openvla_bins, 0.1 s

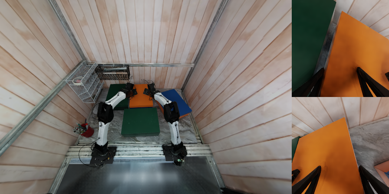R 29 -53 1010, -21 -12 97, 92 30 24, 91. L -152 -39 1004, 10 -1 99, 90 -42 -10, 75. Camera 874, 0 -64 -77

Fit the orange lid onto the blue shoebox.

129 131 130 127 129 127 255 127 131 130 127 127 128 209
